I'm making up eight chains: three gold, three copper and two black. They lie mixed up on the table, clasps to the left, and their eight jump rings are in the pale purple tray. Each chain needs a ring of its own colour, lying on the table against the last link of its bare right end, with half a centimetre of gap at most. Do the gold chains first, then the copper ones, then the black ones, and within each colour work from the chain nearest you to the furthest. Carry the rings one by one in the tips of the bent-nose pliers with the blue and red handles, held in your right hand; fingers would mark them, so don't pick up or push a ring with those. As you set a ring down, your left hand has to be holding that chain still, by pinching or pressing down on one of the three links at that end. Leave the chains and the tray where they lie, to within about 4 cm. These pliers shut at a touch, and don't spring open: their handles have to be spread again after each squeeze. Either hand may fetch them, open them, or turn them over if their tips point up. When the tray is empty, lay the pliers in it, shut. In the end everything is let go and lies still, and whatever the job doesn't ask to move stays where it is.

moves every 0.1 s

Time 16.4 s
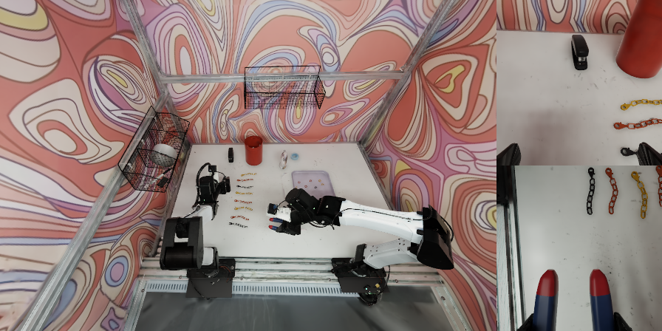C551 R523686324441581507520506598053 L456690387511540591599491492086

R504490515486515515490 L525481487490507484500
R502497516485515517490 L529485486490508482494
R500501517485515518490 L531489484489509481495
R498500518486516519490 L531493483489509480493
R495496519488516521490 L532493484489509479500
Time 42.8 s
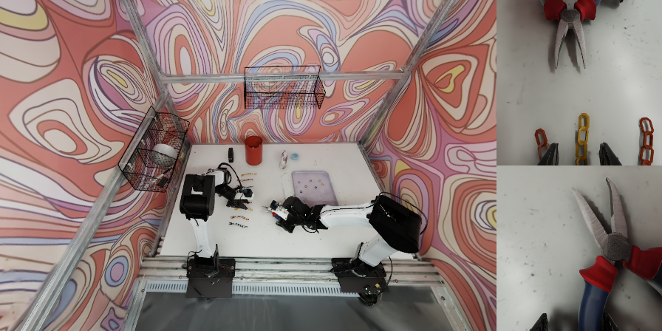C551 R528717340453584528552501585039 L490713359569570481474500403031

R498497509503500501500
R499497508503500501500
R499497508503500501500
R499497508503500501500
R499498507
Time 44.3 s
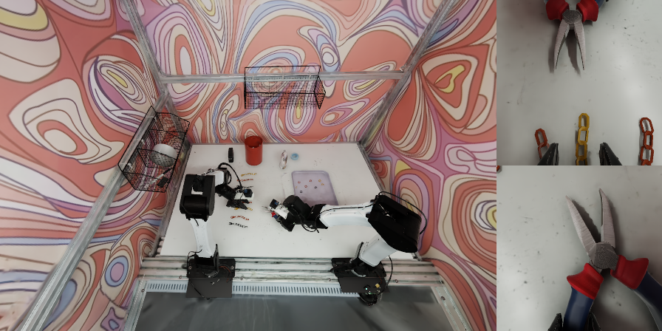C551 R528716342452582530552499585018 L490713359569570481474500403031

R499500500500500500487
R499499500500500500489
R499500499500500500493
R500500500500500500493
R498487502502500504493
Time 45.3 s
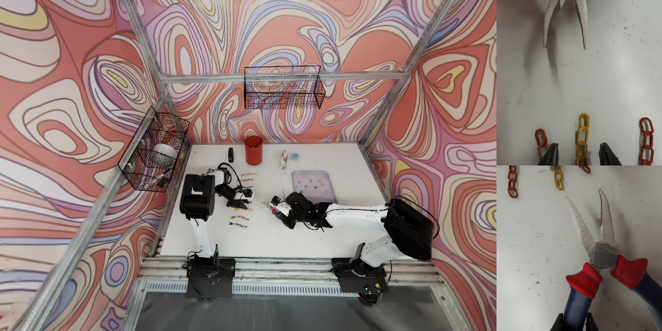C551 R528706343449579533553499585016 L490713359569570481474500403031

R521467515500506502490
R532475519499509500490
R528482515500507500490
R528485514500506501490
R529487515500506501490
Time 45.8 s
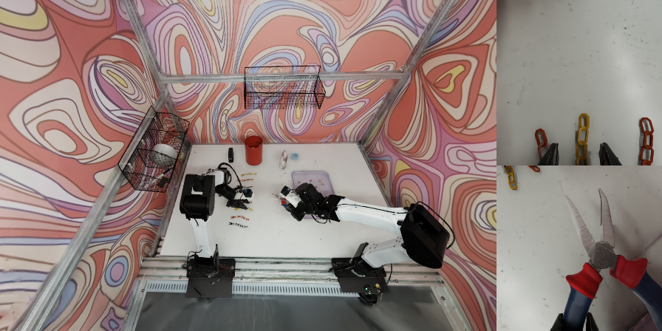C551 R540701350455581538564500577016 L490713359569570481474500403031

R531488516500506501490
R534491516501507500490
R534494514500506500490
R533496513500505500490
R533500514500505500490
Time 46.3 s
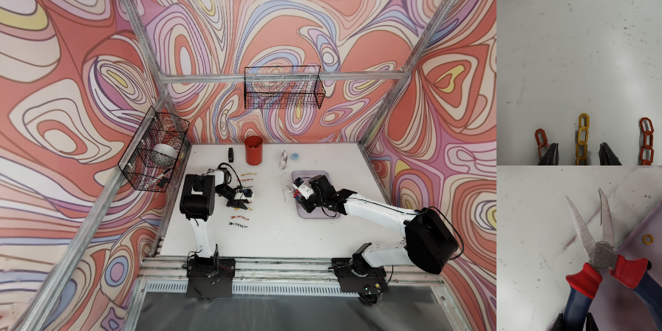C551 R555701359464583543575499566016 L490713359569570481474500403031

R532503513500505501490
R530505512500504501490
R525508511501503501490
R518508511502501501490
R512509510502500502490
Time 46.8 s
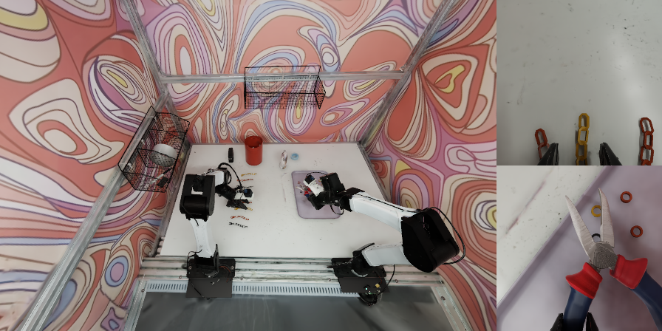C551 R569706364470585544582499557016 L490713359569570481474500403031

R507506509502499502490
R502505508503498502490
R500504507504498503490
R499504506504498503490
R500504505503498503490
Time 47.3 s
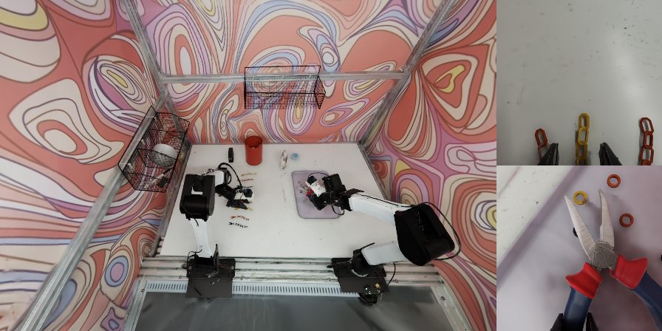C551 R572711365472585544583499555016 L490713359569570481474500403031

R499502506503498502490
R497502506504498502490
R497503505504497502490
R497502504503497502490
R497500504503497502490
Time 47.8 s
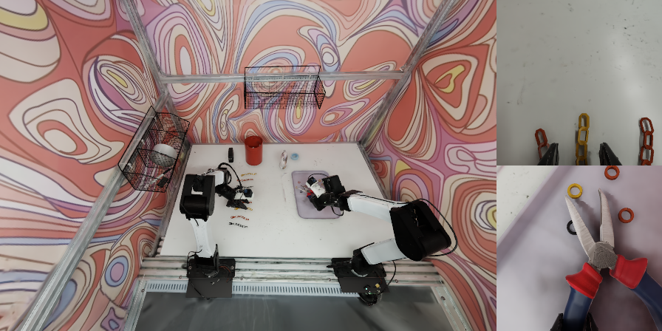C551 R573714366472586544584499555016 L490713359569570481474500403031

R496497504503498503490
R495495503504498503490
R495496502503498503490
R496496502503498503490
R495495503503498503490
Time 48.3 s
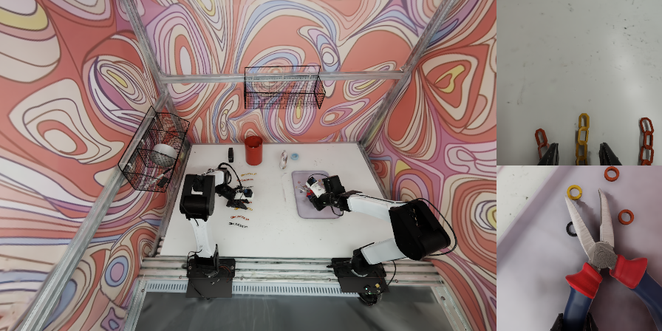C551 R573714366471585544583499555016 L490713359569570481474500403031

R496495503502498502490
R497496502502498501490
R498496501
R499497501
R500497501
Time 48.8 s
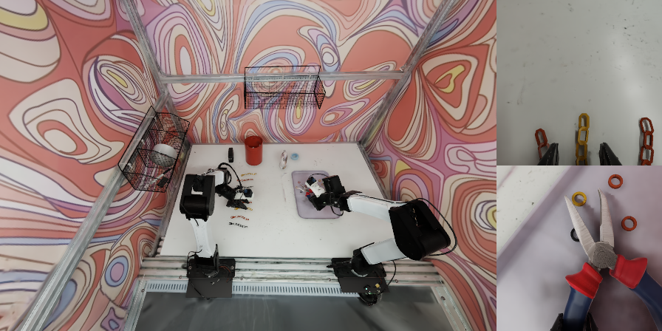C551 R572713366469584545582500557016 L490713359569570481474500403031

R500497501
R500498501
R500498501
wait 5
R501502500499500500504 L503502498
R501504500499499500500 L506504496
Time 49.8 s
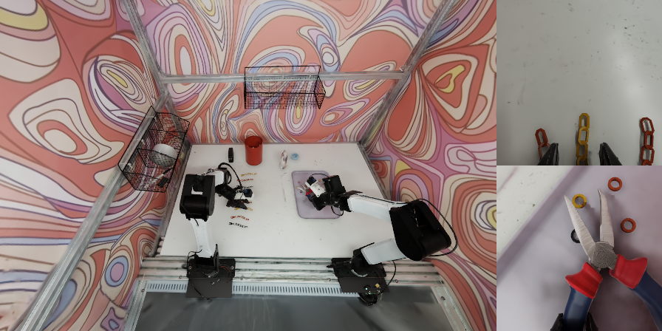C551 R572713367469584545582499557016 L491713360569570482474500403031

R501506500 L506506496
R500508499 L506508494
R500509499 L504506494
R500511498 L502505495
R500512496 L502504494
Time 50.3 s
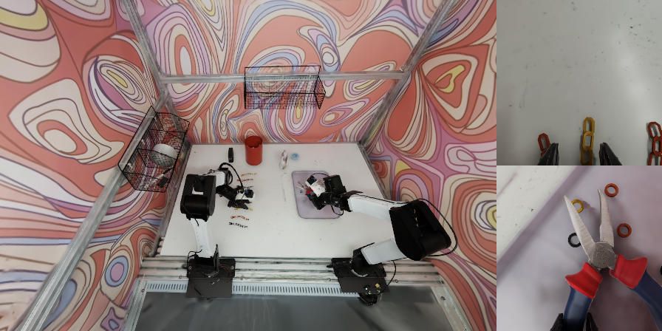C551 R572712367469583547582499557016 L492714360569571483474501403031

R500512495497499499500 L502504494
R500511496497499499500 L502504493
R500510496497500499500 L502504493
R500510496497500499500 L501503494
R500509496497500499500 L501501497
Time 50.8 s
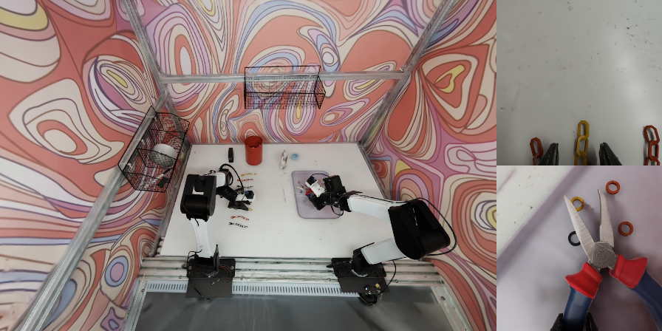C551 R572713367469583546582499557016 L492715358569570482474500403031

R501509496497500499500
R501506497
R501503498499500500520
R500501500500500500520
R500501499499500500512
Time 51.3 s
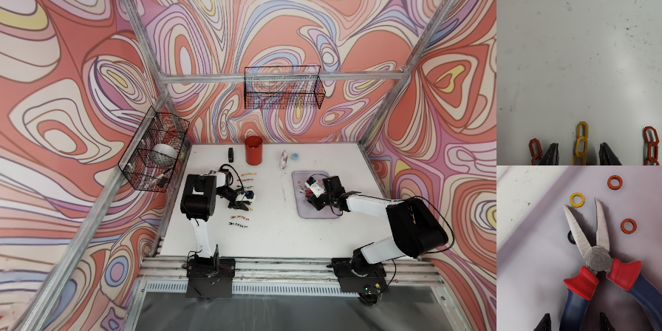C551 R572715367469583546582499557035 L492715358569570482475500403031

R501502497
R501503496
R501503496
R500489498501500500507 L500502500
R499475501504500501507 L500503500
R499465502504500501522 L500504500
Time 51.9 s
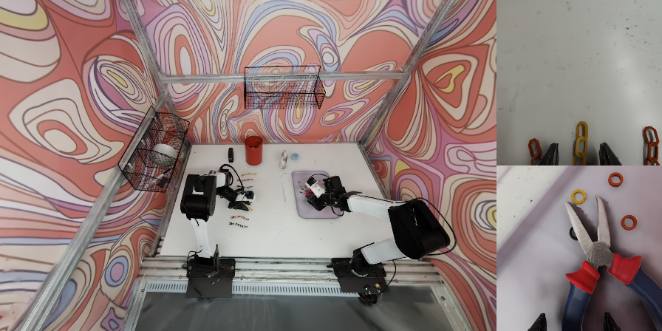C551 R572713366469583546582499557046 L492715358569570482475500403031

R499459505504500502518 L500504500
R502471507502496501540 L500504500
R506486506500492500533 L500504500
R511496507498485499517 L500504500
R512499511497479499500 L500505500
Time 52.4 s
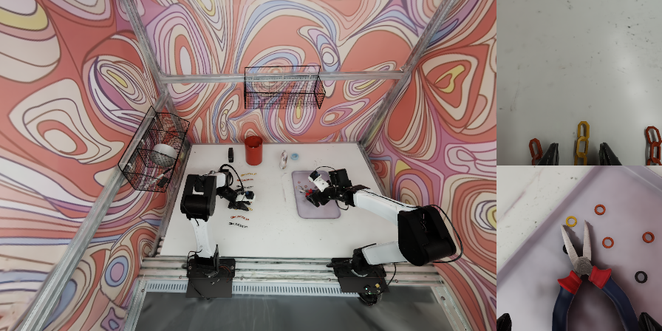C551 R575705370465582545578499563091 L492716358569570482475501403031

R507498511498479500500 L500505499
R502497507499480501500 L500505499
R497499498500486501500 L500504499
R495501495500492501500 L500504499
R496507495500496501500 L499504499
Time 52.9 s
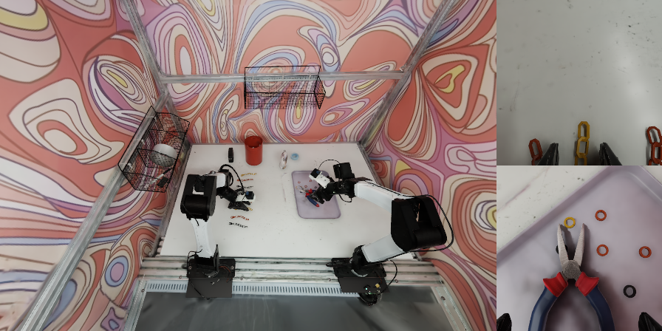C551 R577705373458582538567499574091 L492716358569570482474501403031

R497512496 L499503499
R498518497 L499502499
R498518499
R499515501
R498511502
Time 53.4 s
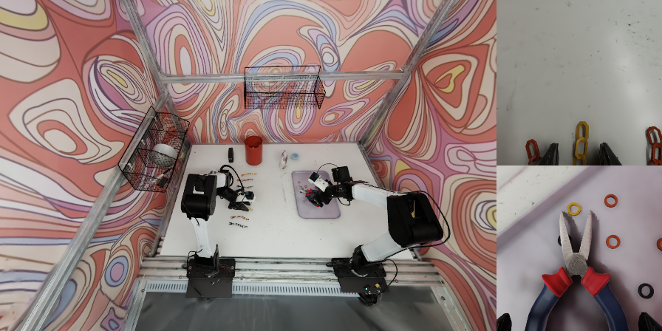C551 R577711372458583537566501575091 L492717358569570482474500403031

R498509503
R498507502
R499507501
R499508500
R499510499
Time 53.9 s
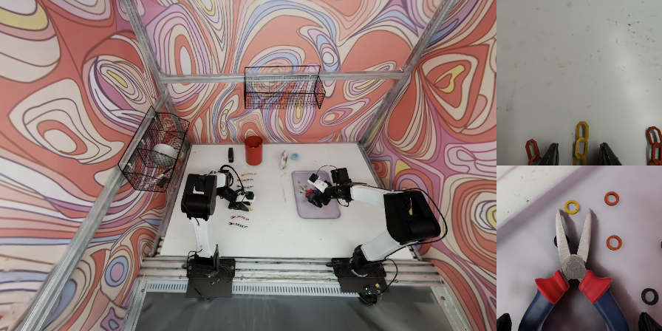C551 R577713373458583538566500575091 L492717358569570482474500403031

R499508499
R499505499
hold
hold
R499501499
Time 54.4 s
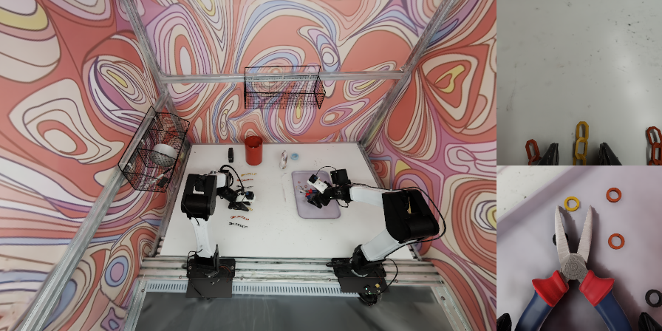C551 R576715373458582538566499575091 L492717358569570482474500403031

R499501499
R499502499
hold
hold
hold
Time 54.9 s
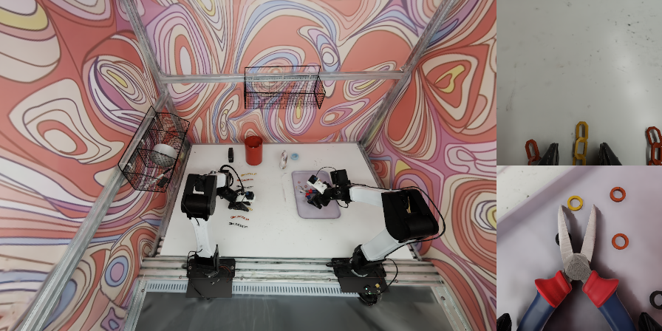C551 R576716372457582537565500576091 L492717358569570482474500403031

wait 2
R501497501499500500494 L500500501500500499494
R502494502500500500494 L500499501500500499494
R501494502500500500489 L501498501500500499492
R500493502500500500489 L501497502501500500495
R499493503500500500491 L501498502
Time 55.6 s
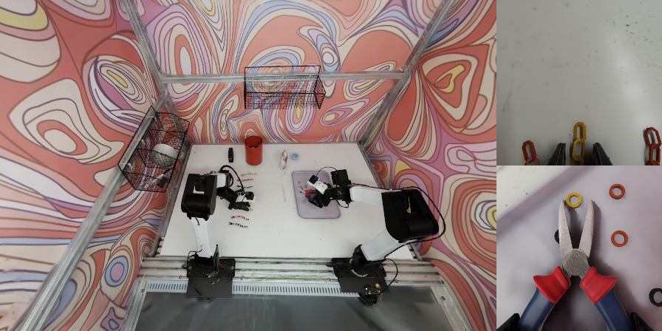C551 R577716372457582537566501575076 L492717358569570481474499403021

R499493503 L501498502
R499493503 L500498503
R499493503 L500498503
R499494503 L500498503
R500495503 L500498503
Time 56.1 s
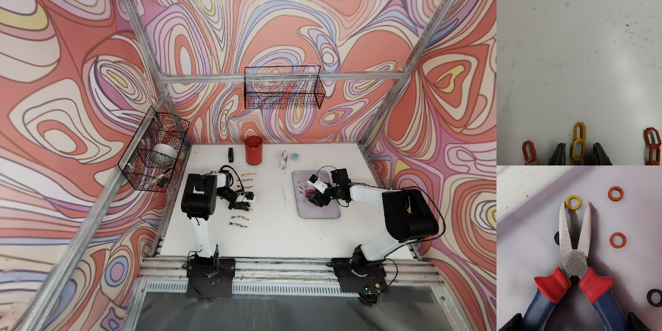C551 R577715372457583536566501576074 L492717358569570481474499403021

R500496502 L500498502501500500494
R500497501 L500498502501500500494
R500497501501500500494 L500498502501500500490
R500498501501500500494 L500498502501500500493
R500498501501500500489 L500498502
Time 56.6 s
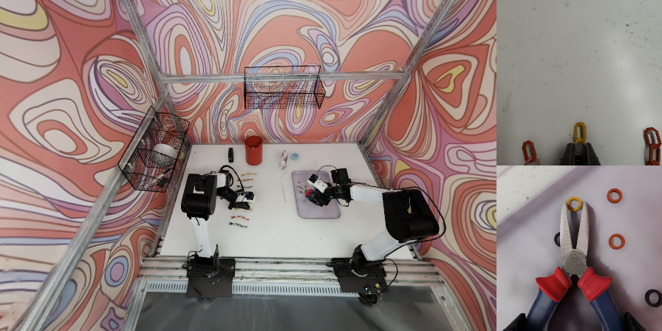C551 R577714372457583536566501576068 L492717358569570481474499403008

R500498501501500500489 L500498502
R500498501501500500489 L500498502
R500499501501500500494 L500498502
R500495501501500500494
R500491501501500500494
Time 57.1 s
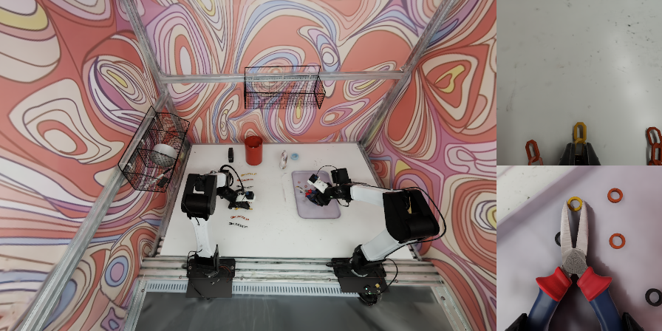C551 R577714372457583536566501576066 L492717358569570481474499403008

R500487502501500500504
R500486503
R500487503
R500489502
R500490501
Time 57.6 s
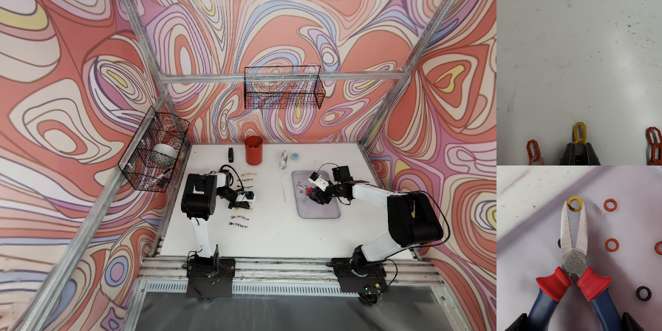C551 R577710372457582537566501576066 L492717358569570482474500403008

R500489501
R500490502
R500493502
R500496502
R500498502
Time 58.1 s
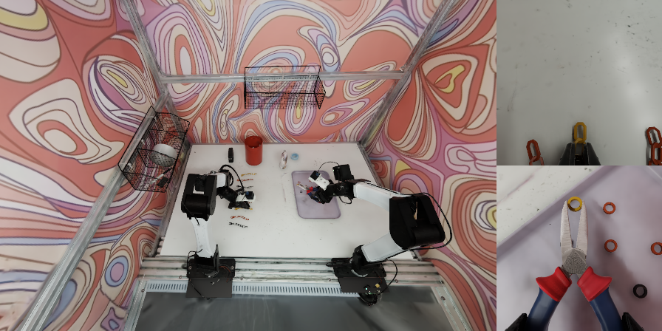C551 R577708372457583536566501576066 L492717358569570481474500403008

R500498503
R499497503
R499497503
R500498503
R500499502
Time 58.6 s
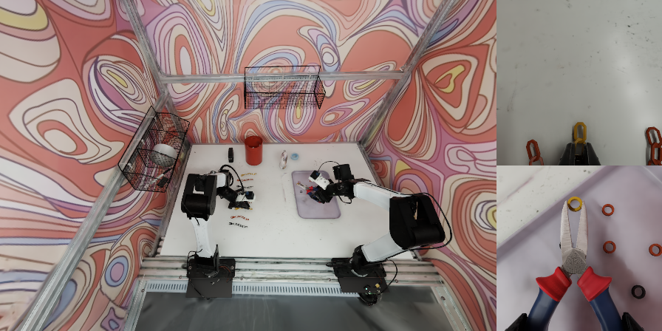C551 R577707372457582537566501576066 L492717358569570481474499403008

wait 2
R498494500
R496488499
R486482494500498500500
R475479488500496500500
R465486481498494500500
R462494477497494500500
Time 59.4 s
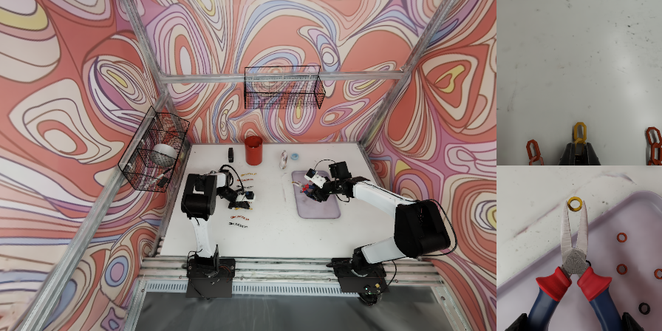C551 R568699370454581537560498580066 L492717358569570481474499403008

R465500478496496500500
R466503478496497500500
R466503479497497500500
R464504479498497500500
R463504480499497500500
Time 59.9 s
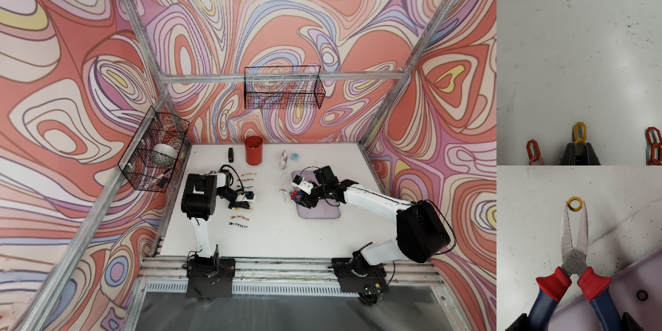C551 R552699361450582529550500586067 L492717358569570481474499403008

R462504482500497500500
R462504484500497500500
R462508485500497500500
R461512487500497500500
R460514488500497500500
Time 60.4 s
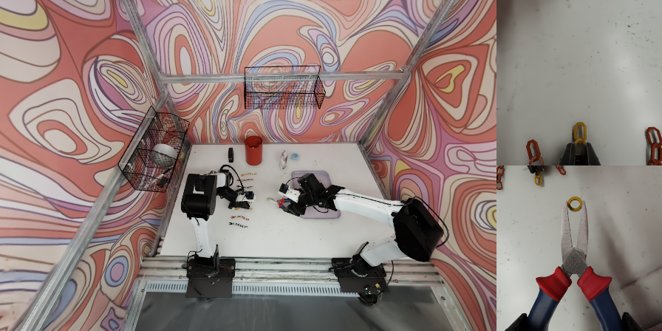C551 R536700352447582523541500591067 L492717358569570481474499403008

R463516491500498501500
R468516494501499501500
R474516498501500501500
R480513500
R484512502501501501500
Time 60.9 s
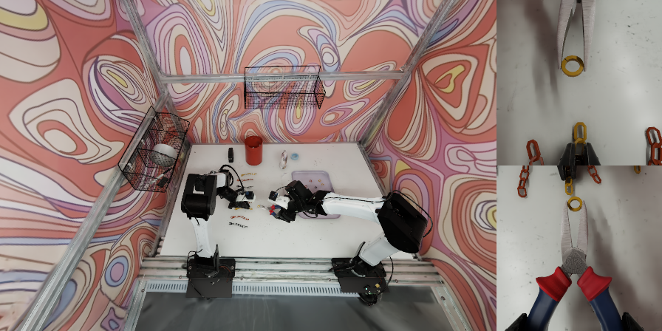C551 R527706347447582520536501593067 L492717358569570481474500403008

R487512502
R488513502
R490514501501501501500
R491514500
R494513500
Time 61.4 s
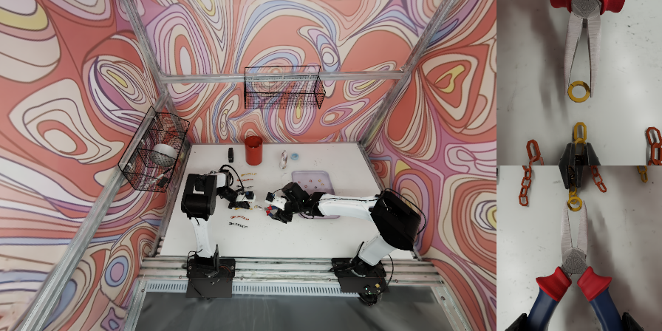C551 R523707347445581521535500594067 L492717358569570481474500403008

R496515499
R498518499
R499519499
R501519498
R502516497
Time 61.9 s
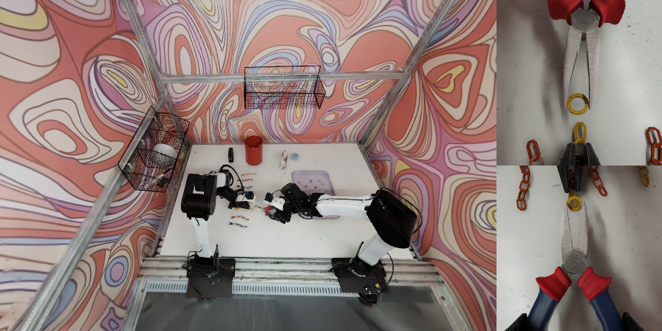C551 R522709348444580521535500594067 L492717358569570481474500403008

R502514497
R502514497
R502514496
R502513497
R501508498
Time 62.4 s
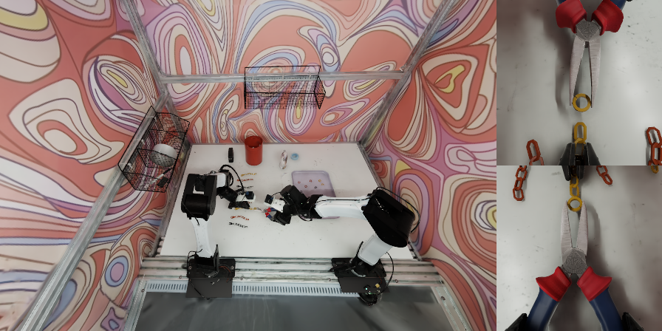C551 R522712347446581521536500593067 L492716358569570481474500403008

R500502501
hold
hold
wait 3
R499503499
R497505499
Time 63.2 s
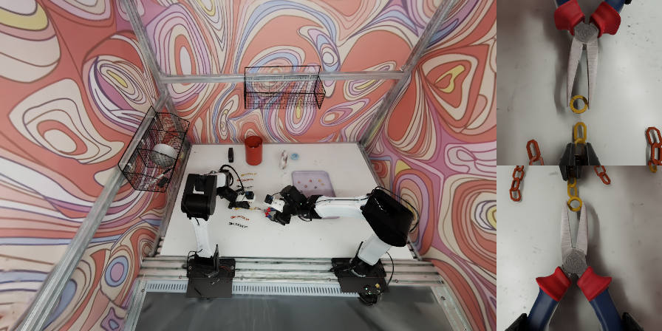C551 R522712347446581522537500593067 L492716358569570481474500403008

R496508499
R496507499
R498505500
R498503501
R499502501
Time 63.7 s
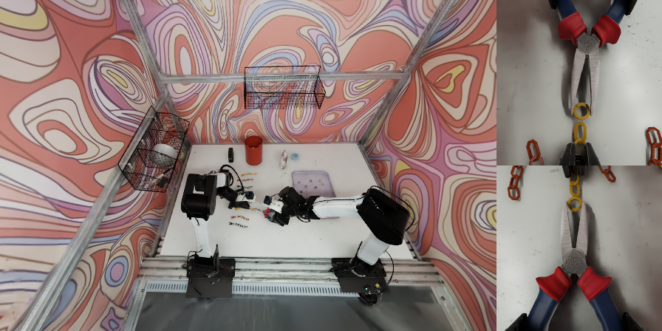C551 R521714347446581521536500593067 L492716358569570481474500403008

R500502500
hold
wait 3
R500501500500500500507
hold
R500501500500500500514
